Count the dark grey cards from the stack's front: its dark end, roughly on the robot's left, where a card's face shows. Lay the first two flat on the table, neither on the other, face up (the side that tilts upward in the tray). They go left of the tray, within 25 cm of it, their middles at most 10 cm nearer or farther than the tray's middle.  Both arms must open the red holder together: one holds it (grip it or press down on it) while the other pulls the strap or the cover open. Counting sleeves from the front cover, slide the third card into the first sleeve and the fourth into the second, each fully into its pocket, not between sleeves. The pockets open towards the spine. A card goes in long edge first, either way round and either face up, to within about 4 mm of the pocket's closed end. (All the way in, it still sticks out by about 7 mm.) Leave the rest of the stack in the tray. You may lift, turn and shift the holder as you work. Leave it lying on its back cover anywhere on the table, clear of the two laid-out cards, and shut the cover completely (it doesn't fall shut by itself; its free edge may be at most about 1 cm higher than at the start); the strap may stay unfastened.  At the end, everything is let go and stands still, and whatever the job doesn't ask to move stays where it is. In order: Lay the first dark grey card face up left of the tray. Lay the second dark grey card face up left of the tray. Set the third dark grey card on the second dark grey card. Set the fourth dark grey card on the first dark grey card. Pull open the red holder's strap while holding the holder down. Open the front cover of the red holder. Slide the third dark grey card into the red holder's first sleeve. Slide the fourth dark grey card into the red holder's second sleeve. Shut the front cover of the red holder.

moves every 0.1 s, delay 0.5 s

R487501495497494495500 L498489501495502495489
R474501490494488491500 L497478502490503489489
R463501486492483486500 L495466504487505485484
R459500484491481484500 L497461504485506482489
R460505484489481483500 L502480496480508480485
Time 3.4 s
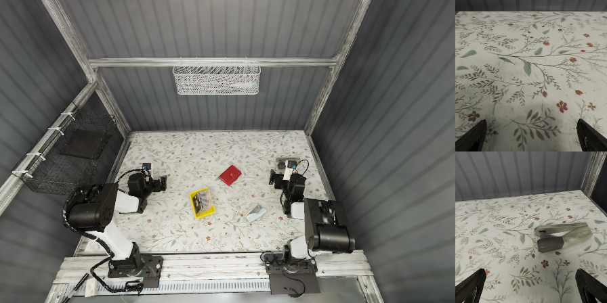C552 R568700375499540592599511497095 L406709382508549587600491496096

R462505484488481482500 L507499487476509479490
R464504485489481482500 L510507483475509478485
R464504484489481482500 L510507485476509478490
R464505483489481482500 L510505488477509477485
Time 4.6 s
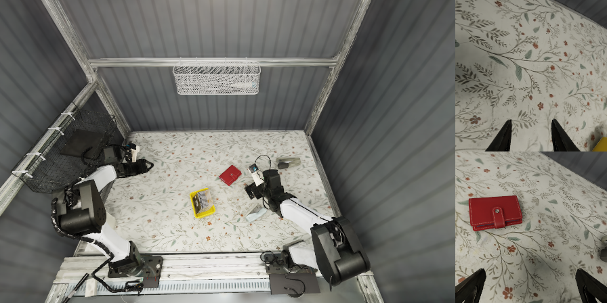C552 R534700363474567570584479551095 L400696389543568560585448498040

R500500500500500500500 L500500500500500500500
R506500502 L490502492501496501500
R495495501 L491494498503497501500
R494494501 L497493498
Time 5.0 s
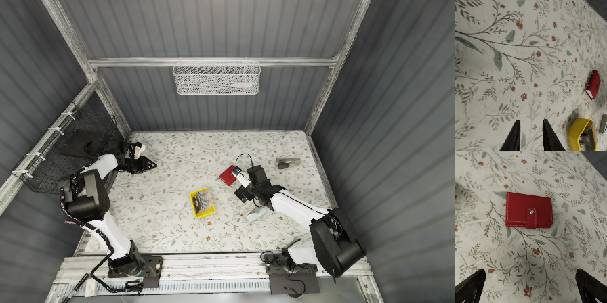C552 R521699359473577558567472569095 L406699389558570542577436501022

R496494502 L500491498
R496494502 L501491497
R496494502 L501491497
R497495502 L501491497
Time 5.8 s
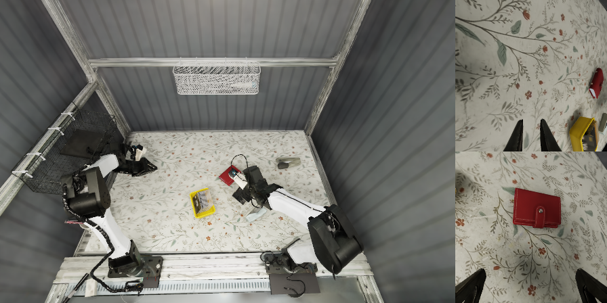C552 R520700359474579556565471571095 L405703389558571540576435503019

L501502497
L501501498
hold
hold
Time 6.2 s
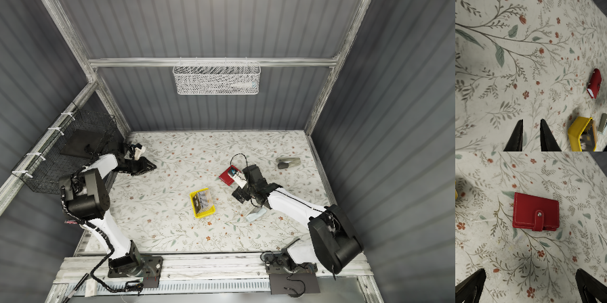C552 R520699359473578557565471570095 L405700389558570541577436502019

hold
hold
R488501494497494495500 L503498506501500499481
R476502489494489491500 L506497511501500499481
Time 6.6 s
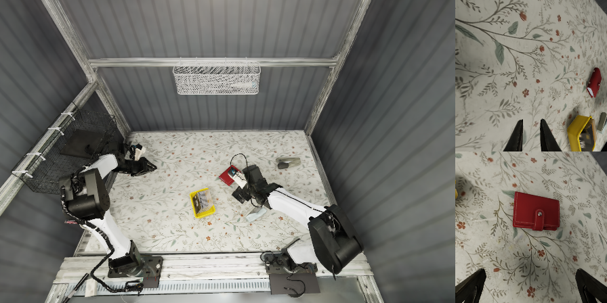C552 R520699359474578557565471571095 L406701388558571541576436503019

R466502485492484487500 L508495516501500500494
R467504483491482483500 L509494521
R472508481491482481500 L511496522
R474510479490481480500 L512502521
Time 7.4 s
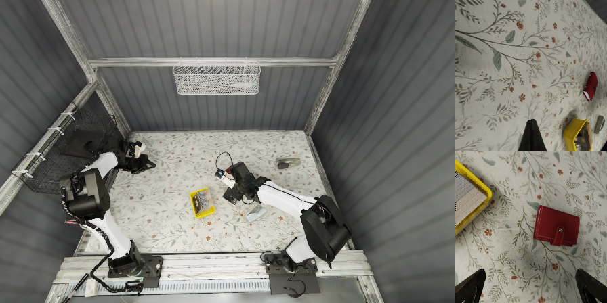C552 R507697356472584546550472582095 L406697392558570543576435503000

R480511476489480478500 L502508505
R482510476489480477500 L502508505
R483510475489480477500 L502508504
R483510474488479476500 L502505503
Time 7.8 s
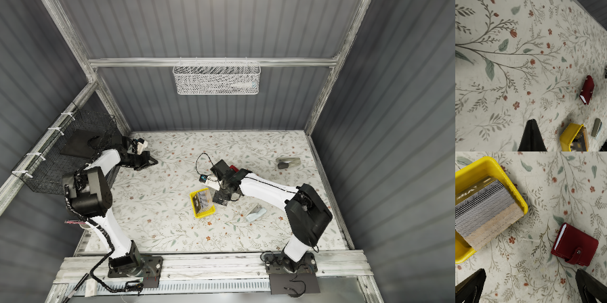C552 R494697353478591534529473592095 L408696395558569543576434503000

R496510478491485481500 L500502502
R501510479491486481500 L499499502
R504509479491486481500
R497507483491486483500
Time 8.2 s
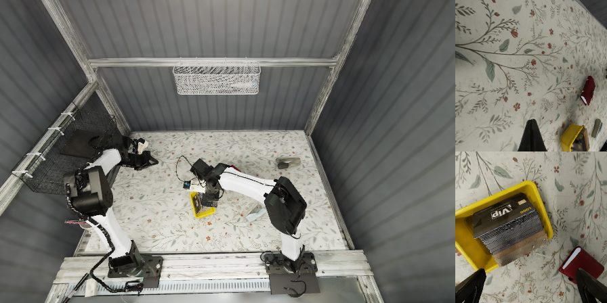C552 R479698348488597522504478598095 L409698395558570541576435504000

R503509484493489485500
R508509483493490485500
R509507484493491486500
R506507486494491487500
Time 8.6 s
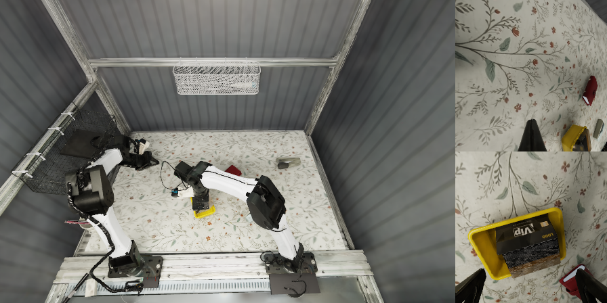C552 R472698345497599516490484598095 L409699396558571541576435504000

R506507486494491487500
R508508486494491487500
R508508487494492488500
R509508487494492488500
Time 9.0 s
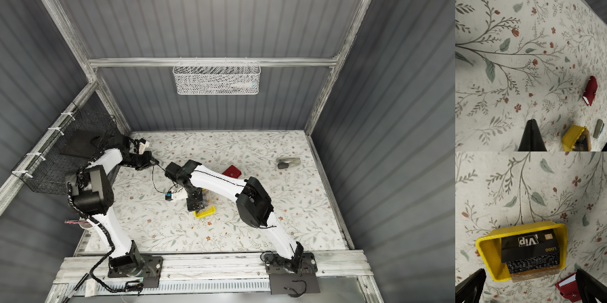C552 R467698343503599512480489597095 L409699396558570541576435504000

R511507488494493488500
R512507489495494489500
R515507489495495490500
R516507490495496491500
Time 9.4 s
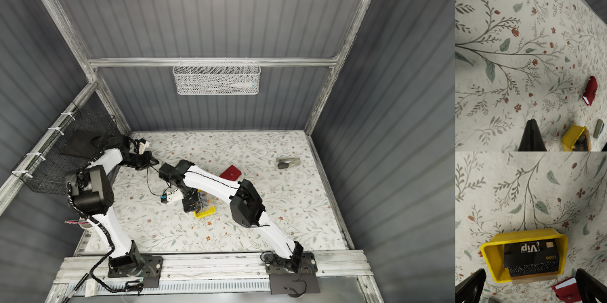C552 R463698342507599510474492596095 L409699396558570541576435504000

R514507491496496492500
R513506492496496492500
R511507493497497493500
R508506495498498495500
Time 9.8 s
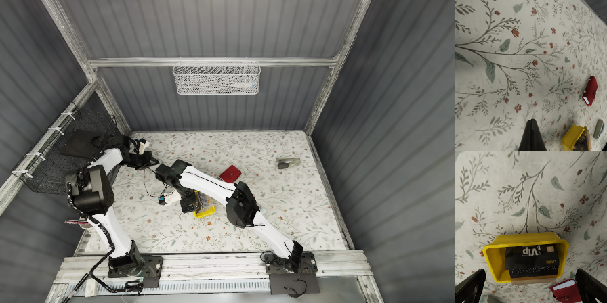C552 R462698342509599509471494596095 L409699396558570541576435503000

R504503497499499497500
R503501499
R502501500
hold
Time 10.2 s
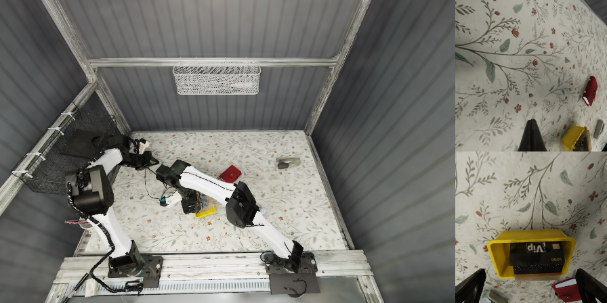C552 R464699340513599507469497595095 L409699396558570541576435503000

hold
hold
hold
hold
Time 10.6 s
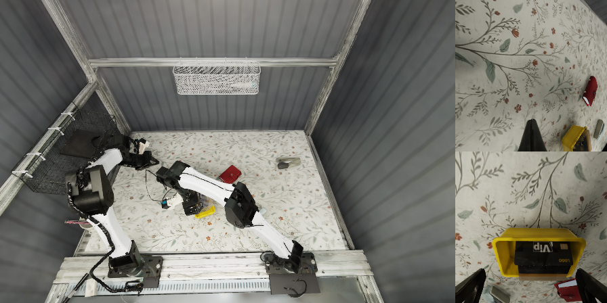C552 R465700339517598506468500595095 L409699396558570541576435503000

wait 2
R498501505
R498503508
R499505510500501501500
R501504507
R501503508
R501503510500501501500
R500504512500502501500
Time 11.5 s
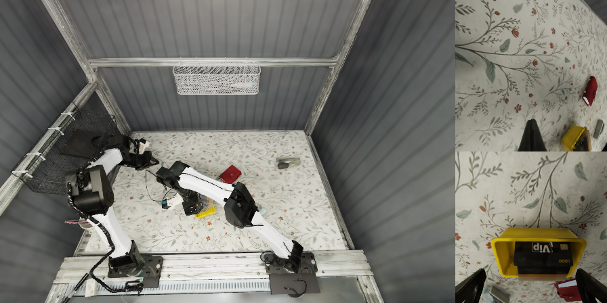C552 R465700340517598506467500595095 L409699396558570541576435503000

R500504512
R500503509
R502501505
R502500503
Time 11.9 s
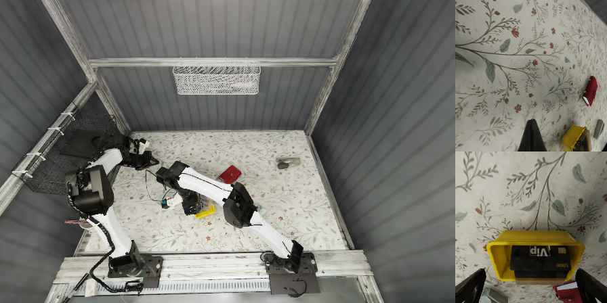C552 R465702341517598506467500595095 L409699396558570541576435503000

R502499503
R502499503
R502499503
R502500503
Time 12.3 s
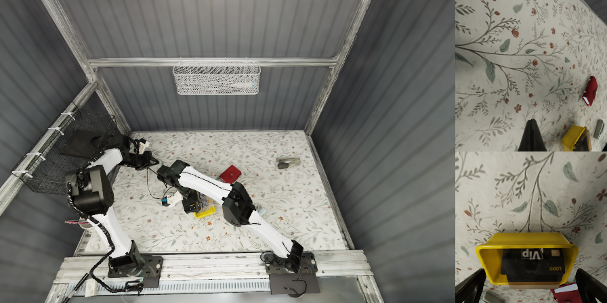C552 R464703343517598506469499595095 L409699396558570541576435503000

R502500502
hold
hold
hold
hold
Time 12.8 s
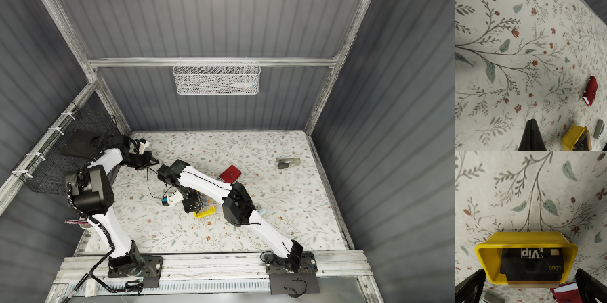C552 R464703344516598506469499595095 L409699396558570541576435503000

R498503498
R497506498499499501500
R496509498
R496509498
R497505500
R499504500
R499502500
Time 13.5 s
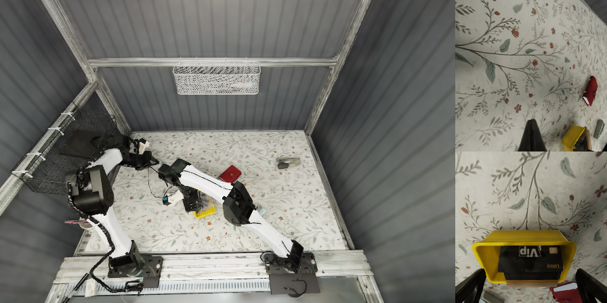C552 R465703344517598506469500595095 L409699396558570541576435503000

R497495502500500504500
R494489503501500506500
R495488502501500505500
R495488502502500505500
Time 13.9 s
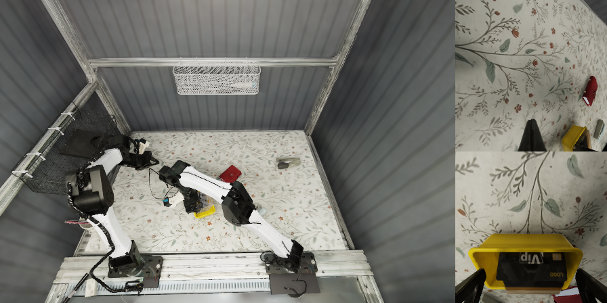C552 R465706344518598505468501595095 L409699396558570541576435503000

R496488501501500504500
R497488501501500504500
R497488501501500503500
R498491501
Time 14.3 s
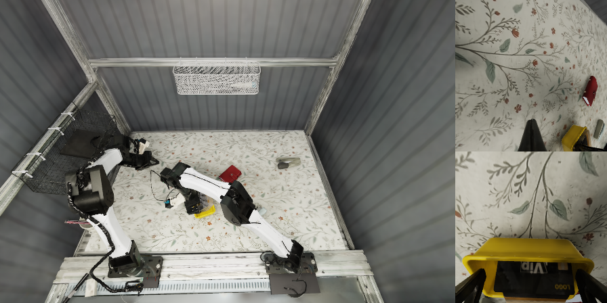C552 R466709344519598503468503595095 L409699396558570541576435503000

R499496501
hold
hold
hold
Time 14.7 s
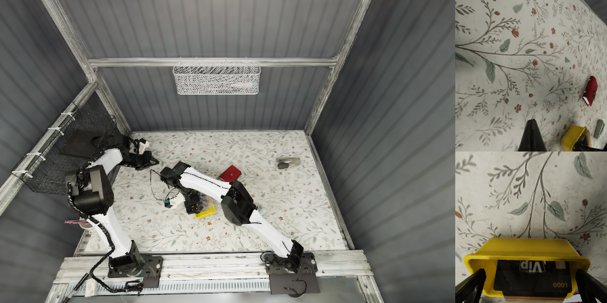C552 R465707344516599504468502595095 L409699396558570541576435503000

hold
hold
R502502499
R501502499
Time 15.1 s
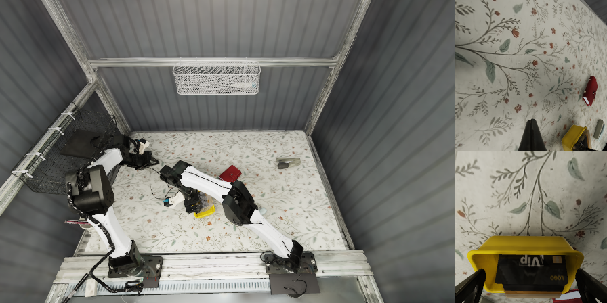C552 R465706344515599504468501595095 L409699396558570541576435503000

R502503499
R503504500
R503505500
R504505501
R501503501
hold
R498498501
R499498501
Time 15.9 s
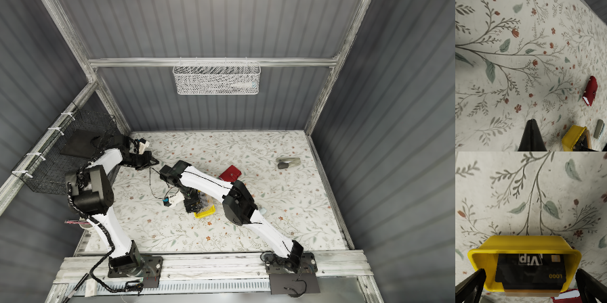C552 R465706344516599504468501595095 L409699396558570541576435503000

R499498501
R499498501
R499499501
hold
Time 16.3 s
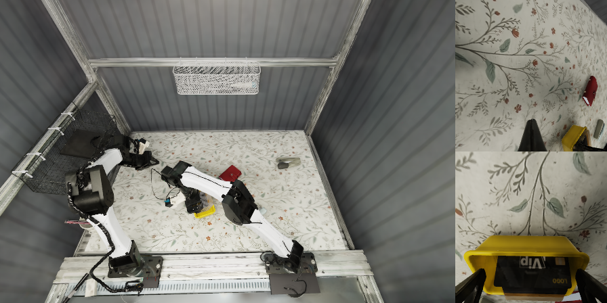C552 R466708344517598503468502595095 L409699396558570541576435503000

hold
hold
hold
R502501501
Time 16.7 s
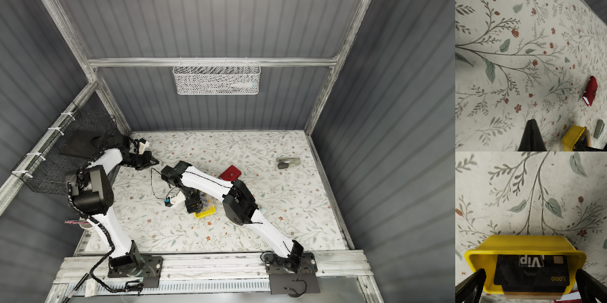C552 R466707344516599504468501595095 L409699396558570541576435503000

R503501501
R503501502
R501500502
hold
hold
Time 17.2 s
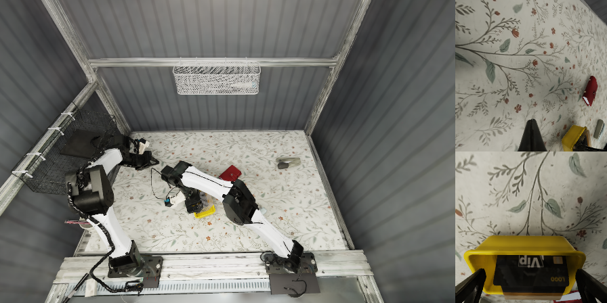C552 R466707344515599504468501595095 L409699396558570541576435503000

hold
hold
R500500500500500500495
R500500500500500500495
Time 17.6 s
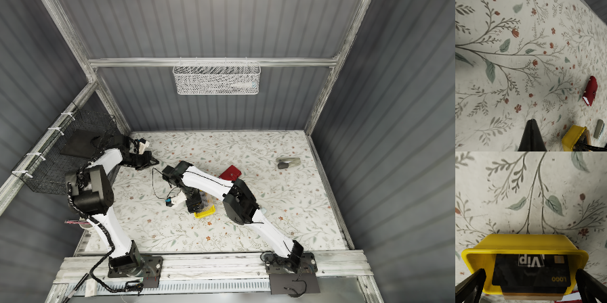C552 R466708345516599504468501595095 L409699396558570541576435503000

R500500500500500500495
R500500500500500500495
R500500500500500500495
R500500500500500500495
R500500500500500500495
R500500500500500500495
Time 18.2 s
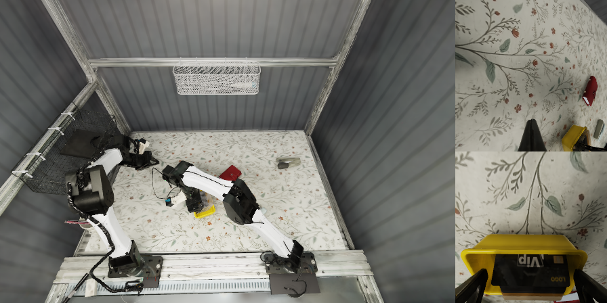C552 R466708345516599504468501595090 L409699396558570541576435503000

hold
hold
hold
hold
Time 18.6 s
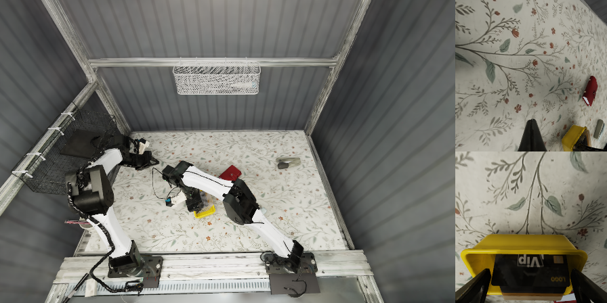C552 R466708345516599504468501595083 L409699396558570541576435503000

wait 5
R500500500500500500516
R500500500500500500516
R500500500500500500508
hold
hold
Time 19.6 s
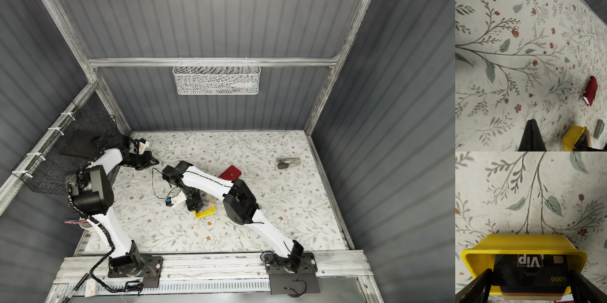C552 R466708345516599504468501595080 L409699396558570541576435503000

hold
hold
hold
hold
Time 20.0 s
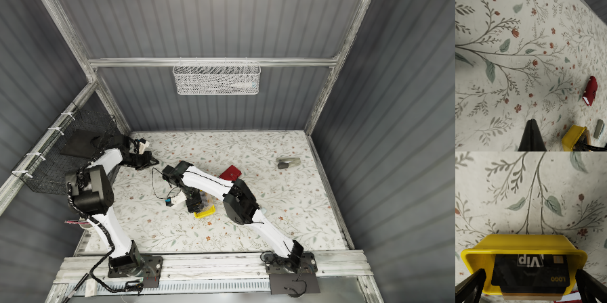C552 R466708345516599504468501595095 L409699396558570541576435503000

hold
hold
R501500500
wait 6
R501500501
hold
hold
hold
hold
hold
R500500500500500500495
R500500500500500500495
R500500500500500500495
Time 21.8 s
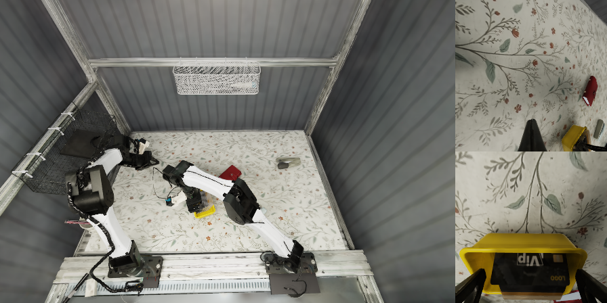C552 R467708345515599504468501595095 L409699396558570541576435503000

R500500500500500500495
R500500500500500500495
R500500500500500500495
R500500500500500500495
R500500500500500500495
hold
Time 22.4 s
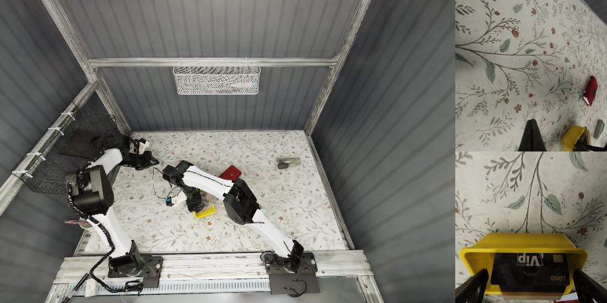C552 R467708345516599504468501595089 L409699396558570541576435503000

hold
hold
hold
hold
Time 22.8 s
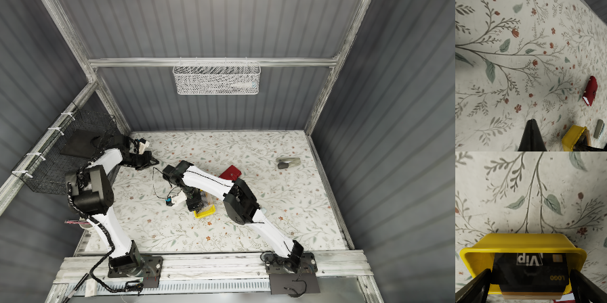C552 R467708345515599504468501595082 L409699396558570541576435503000

hold
hold
hold
R500500500500500500515
R500500500500500500515
R500500500500500500509
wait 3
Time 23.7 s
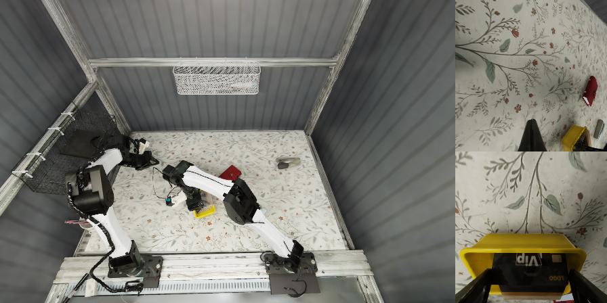C552 R467708345515599504468501595087 L409699396558570541576435503000

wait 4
R501501499
hold
hold
R498499501
R497499501
R498499501
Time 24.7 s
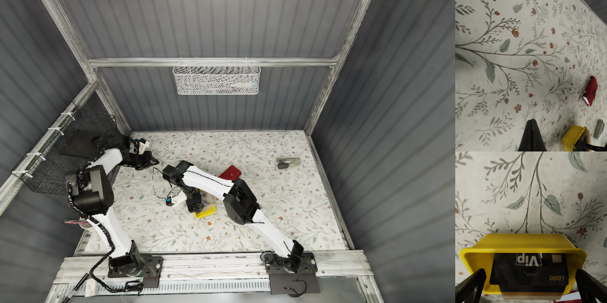C552 R467708345516599504468501595095 L409699396558570541576435503000

R498500501
hold
hold
hold
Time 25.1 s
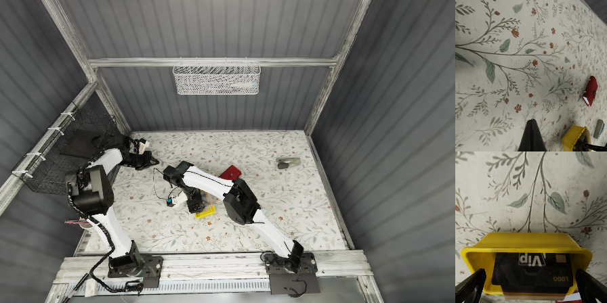C552 R467708344516599504468502595095 L409699396558570541576435503000

hold
R500500500500500500495
R500500500500500500495
R500500500500500500495
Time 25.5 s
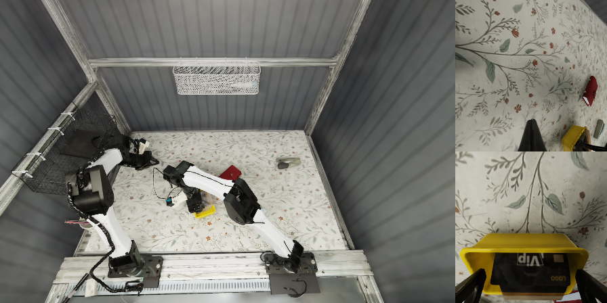C552 R467708345515599504468501595095 L409699396558570541576435503000

R500500500500500500495
R500500500500500500495
R500500500500500500495
R500500500500500500495
R500500500500500500495
R500500500500500500495
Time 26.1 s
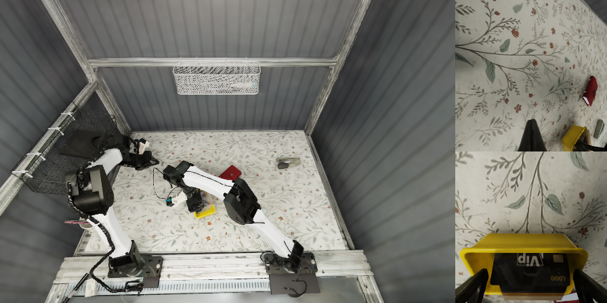C552 R467708345515599504468501595089 L409699396558570541576435503000

R500500500500500500495
R500500500500500500508
hold
hold
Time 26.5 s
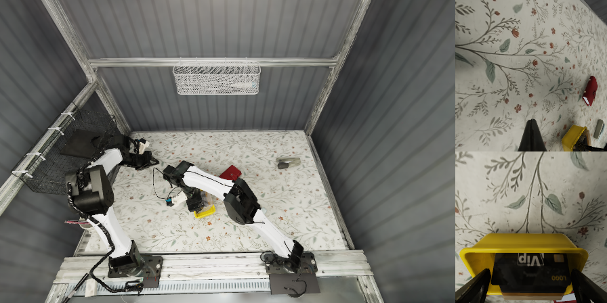C552 R467708345515599504468501595084 L409699396558570541576435503000

hold
R501493500
R501485500
R499472499498501508500
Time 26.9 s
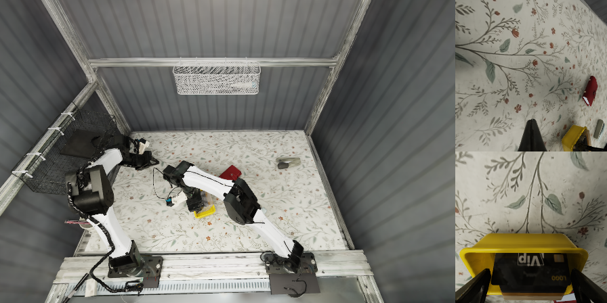C552 R467708345515599504468501595084 L409699396558570541576435503000

R497460499495501515500
R492462501493501521500
R484467506492501524500
R473489513491500525500
R465506518490500525500
R459516523490499525500
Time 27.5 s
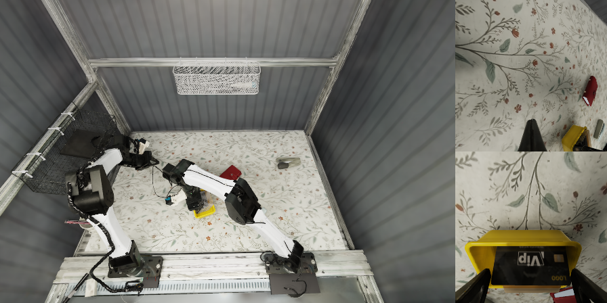C552 R467704345512599504468500595084 L409699396558570541576435503000

R456523526490499525500
R464524518491498519500
R462524519492498520500
R459519521492498522500
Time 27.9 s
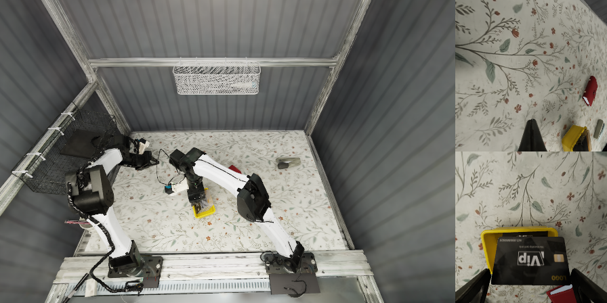C552 R464693349487599497472499596084 L409699396558570541576435503000

R464515518494499519500
R463519521493499521500
R462521520492499523500
R458527516492499522500
